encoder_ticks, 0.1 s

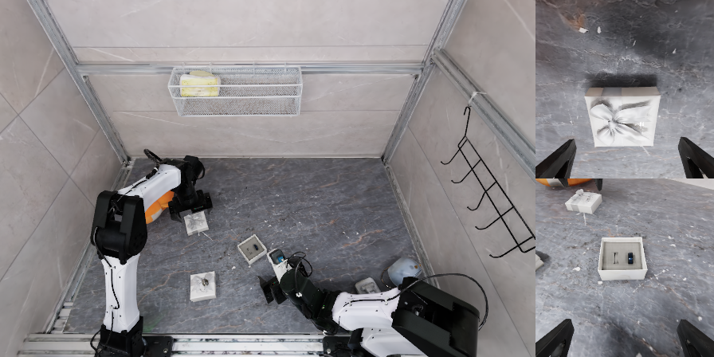R joints 60 72 10 29 21 14, 203 -73 66, 70 49 -51, 58 -82 1, 94. L joints -14 124 99 -65 1 -34, 408 206 58, 0 -1 -100, 35 -94 1, 94. Camera -129 -57 880, 65 0 -76, 0 -100 0
2736,2872,2161,2376,2291,2203,94,1890,3461,3180,1303,2054,1661,94

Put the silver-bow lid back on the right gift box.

2736,2872,2161,2376,2291,2203,95,1890,3460,3175,1305,2052,1658,94
